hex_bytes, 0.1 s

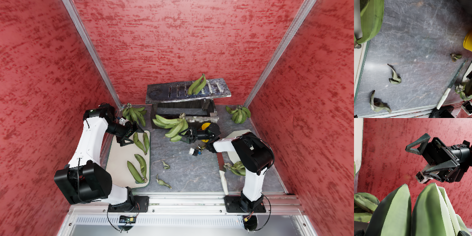R 23 603 357, -99 -5 -10, 8 -97 -22, 73. L -213 575 337, 55 82 16, 71 -56 43, 81. Camera 797, 1 77 63, 100 -1 0

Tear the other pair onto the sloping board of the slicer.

8008008008008008004FC81690380A73E80784800D
